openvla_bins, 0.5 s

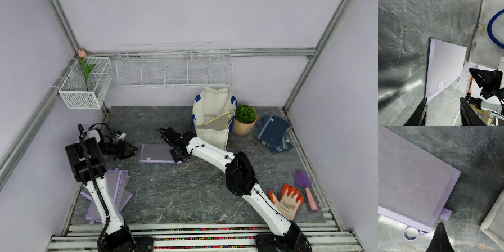R -39 147 986, -5 30 95, 89 -41 18, 0. L -284 132 985, 82 18 55, 53 -63 -57, 41. Camera 900, 0 -63 -78

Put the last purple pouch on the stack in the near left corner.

124 134 136 128 128 128 0 128 128 128 128 128 128 113
